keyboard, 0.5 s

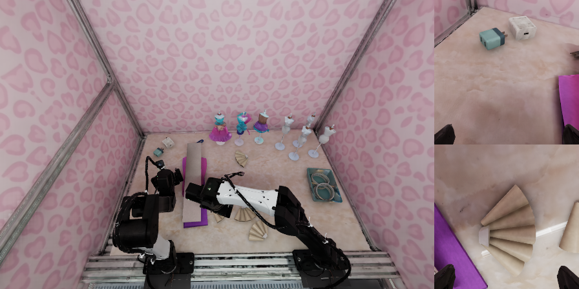R -14 806 307, 11 97 21, 93 -3 -36, 89. L -277 804 485, -28 47 84, 93 -8 35, 93. Camera 878, -2 77 64, 100 2 0

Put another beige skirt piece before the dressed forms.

R> d1 f29 w3 e1
